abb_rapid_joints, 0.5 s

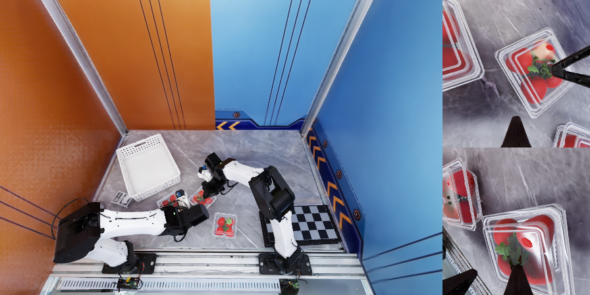R joints 39 116 80 -42 -31 10, 271 21 55, -18 51 -84, 49 -70 -52, 0. L joints -66 85 42 -26 -30 -83, 192 67 61, 57 -9 -81, 28 -91 30, 0. Camera -132 -66 892, 65 1 -76, 1 -100 -1
T_ROB_R: MoveAbsJ [39.4,116.4,79.8,-41.6,-30.6,10.2], vmax, fine, tool0;
T_ROB_R: g_MoveTo 0.0;
T_ROB_L: MoveAbsJ [-66.4,84.6,41.6,-26.0,-29.7,-83.4], vmax, fine, tool0;
T_ROB_L: g_MoveTo 0.0;

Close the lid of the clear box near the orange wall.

T_ROB_R: MoveAbsJ [39.8,115.8,78.6,-38.7,-29.1,11.0], vmax, fine, tool0;
T_ROB_L: MoveAbsJ [-68.3,79.2,47.2,-40.5,-31.6,-87.2], vmax, fine, tool0;
